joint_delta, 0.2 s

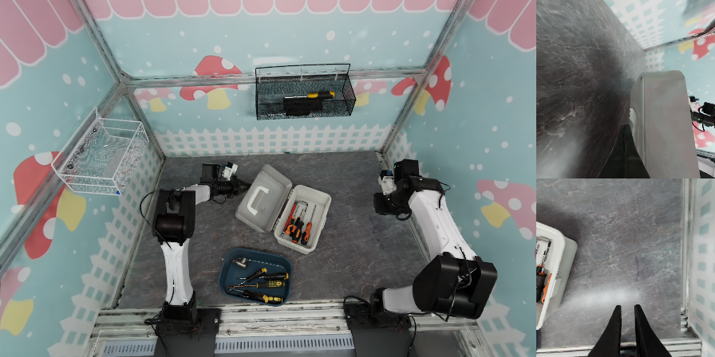R joints -10 81 72 -62 -2 -7, 305 -358 172, 31 -3 -95, -8 -100 1, 17. L joints -5 127 80 1 59 -32, 489 119 74, 29 -88 -37, -16 -43 89, 0. Camera -109 42 890, 62 -1 -79, -3 -100 -1

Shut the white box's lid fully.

R497498498506496499501 L498511498542496488500
